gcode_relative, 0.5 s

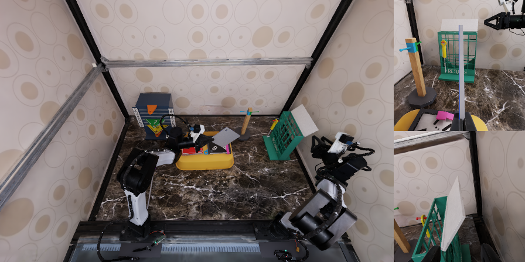R 322 -508 275, 100 -6 -2, -6 -98 -18, 38. L 376 -18 210, 16 -99 0, -99 -16 0, 5. Camera -123 54 879, 64 0 -77, -1 -100 -1

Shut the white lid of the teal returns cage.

T1 G91 G1 X0.1 Y-0.8 Z-0.2 A0.1 B-0.1 C-0.4 S38.8
T2 G91 G1 X0.0 Y0.0 Z0.0 A0.0 B0.0 C0.0 S0.0
